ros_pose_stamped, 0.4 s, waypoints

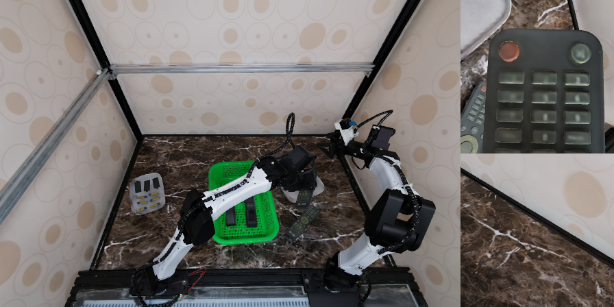R 454 -335 274, 71 61 -34, 66 -75 4, 75. L 271 -227 234, 22 -69 -70, -28 -73 63, 48. Camera -129 65 881, 65 -1 -76, -1 -100 1
right_pose: {position: {x: 0.4542, y: -0.3353, z: 0.2735}, orientation: {x: -0.760, y: -0.299, z: -0.544, w: 0.190}}
right_gripper: {position: 0.0752}
left_pose: {position: {x: 0.2707, y: -0.2274, z: 0.2342}, orientation: {x: 0.916, y: -0.094, z: 0.155, w: 0.358}}
left_gripper: {position: 0.0475}

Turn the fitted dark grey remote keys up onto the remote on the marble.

right_pose: {position: {x: 0.4544, y: -0.3389, z: 0.2733}, orientation: {x: -0.766, y: -0.292, z: -0.536, w: 0.201}}
right_gripper: {position: 0.0750}
left_pose: {position: {x: 0.2717, y: -0.2436, z: 0.1295}, orientation: {x: 0.899, y: -0.311, z: 0.249, w: 0.181}}
left_gripper: {position: 0.0037}
